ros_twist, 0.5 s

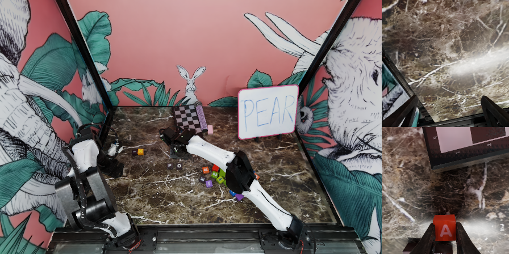R 376 123 28, 34 6 -94, 0 -100 -6, 29. L 248 424 100, 7 -3 -100, -34 -94 0, 92. Camera -123 87 863, 64 -2 -77, -1 -100 2

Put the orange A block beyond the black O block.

right_twist: {linear: {x: -0.004, y: 0.003, z: -0.012}, angular: {x: 0.00, y: 0.00, z: -0.05}}
right_gripper: {position: 0.020}
left_twist: {linear: {x: 0.000, y: 0.000, z: 0.000}, angular: {x: 0.00, y: 0.00, z: 0.00}}
left_gripper: {position: 0.093}
